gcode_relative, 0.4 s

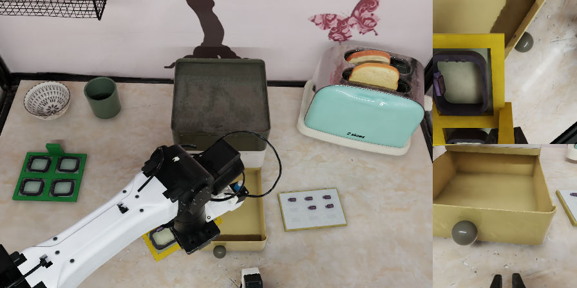R 204 -72 50, 94 10 -32, 11 -99 2, 11. L 257 35 153, 2 -2 -100, -84 -55 0, 10. Camera 5 0 867, 54 -1 -84, 1 -100 2

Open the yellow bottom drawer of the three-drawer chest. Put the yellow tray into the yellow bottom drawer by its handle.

T1 G91 G1 X0.0 Y0.0 Z0.0 A0.0 B0.0 C0.0 S9.7
T2 G91 G1 X3.7 Y-19.6 Z-7.0 A-0.6 B2.0 C-12.3 S0.0
